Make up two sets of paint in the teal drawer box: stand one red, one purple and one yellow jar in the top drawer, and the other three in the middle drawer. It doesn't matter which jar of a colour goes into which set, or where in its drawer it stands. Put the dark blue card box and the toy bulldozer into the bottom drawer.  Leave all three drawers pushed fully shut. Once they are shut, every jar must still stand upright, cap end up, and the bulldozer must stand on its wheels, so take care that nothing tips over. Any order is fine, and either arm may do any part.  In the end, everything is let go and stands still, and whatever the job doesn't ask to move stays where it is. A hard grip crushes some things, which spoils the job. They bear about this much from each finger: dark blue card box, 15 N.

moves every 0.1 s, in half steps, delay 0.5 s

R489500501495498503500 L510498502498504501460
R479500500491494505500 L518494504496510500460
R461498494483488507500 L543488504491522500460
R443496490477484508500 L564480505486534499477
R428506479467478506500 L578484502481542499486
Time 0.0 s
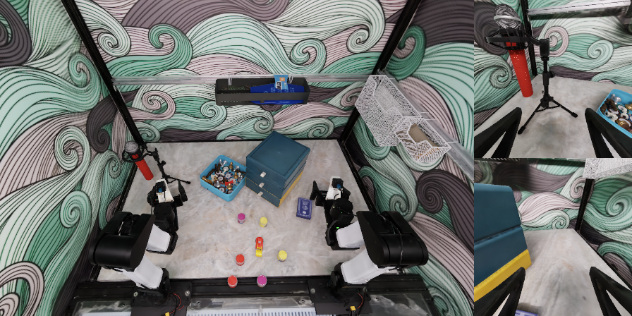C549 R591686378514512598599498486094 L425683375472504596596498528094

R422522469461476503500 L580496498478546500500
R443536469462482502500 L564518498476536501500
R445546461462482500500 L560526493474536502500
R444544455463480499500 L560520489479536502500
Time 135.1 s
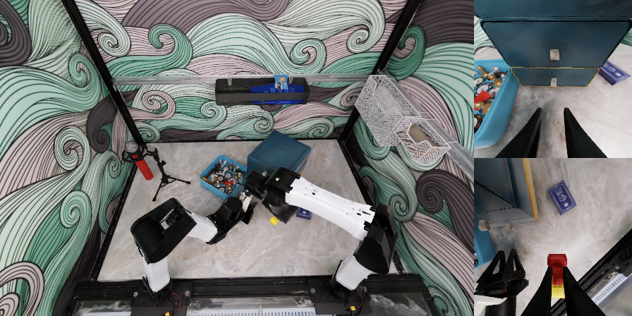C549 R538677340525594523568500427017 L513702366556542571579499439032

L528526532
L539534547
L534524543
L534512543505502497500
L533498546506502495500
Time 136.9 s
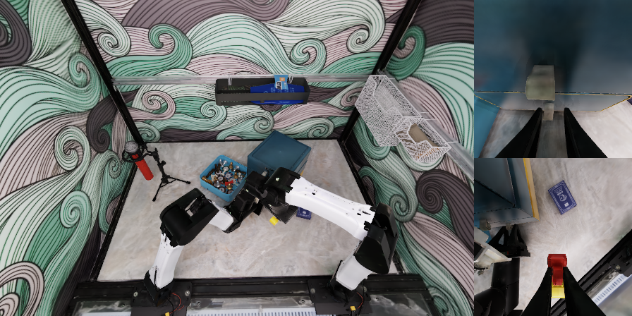C549 R538677341524594523568500427017 L525709378556541572579499439032

L503502496499502498488
L503502496500502500488
L503502496500502500488
L496502488
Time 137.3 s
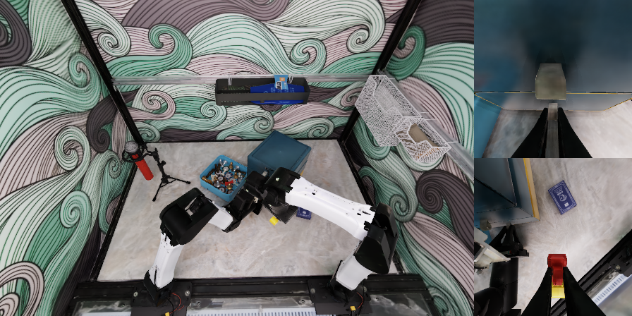C549 R538677341524594523568500427017 L525709379556541572579500439014

L490502481
L471502459
L455502440
L440504425
L438504422
L441502427
L441502427495498503490
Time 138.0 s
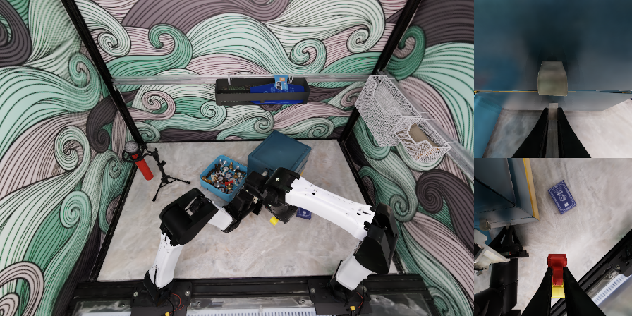C549 R538677340525594523568500427017 L524709378556540572579500439013

L444504428
L446504431
L460504449
L466502457
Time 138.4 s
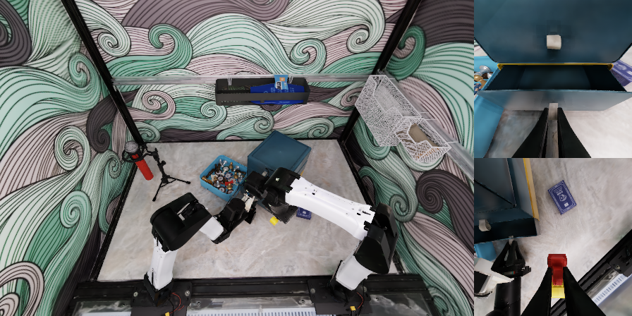C549 R538677340525594523568500427017 L516709368557540572579500438013

L471502461
L471502461
L473502467
L478502471
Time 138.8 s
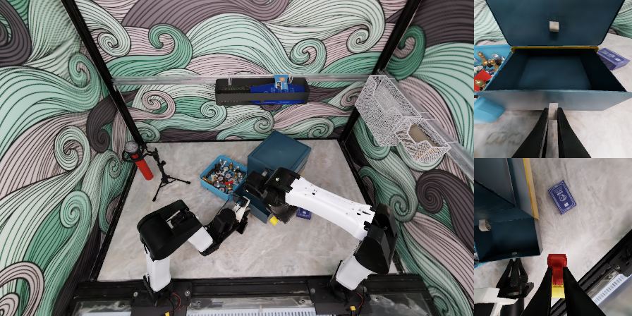C549 R538677340525594523568500427017 L507709358557541572579500438013

L482502474
L482502475
L482502475
L481502476
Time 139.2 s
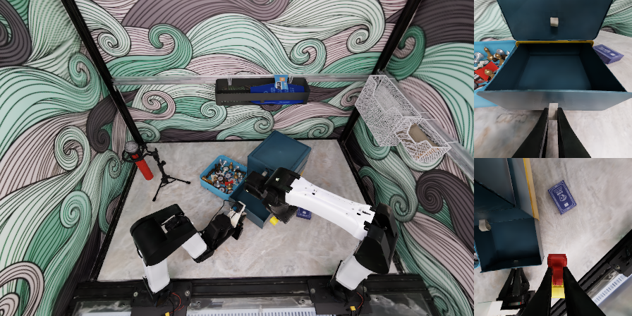C549 R538677340525594523568500427017 L503709353556541572579500438013

L484502479
L488502486
L492502489
L493502490
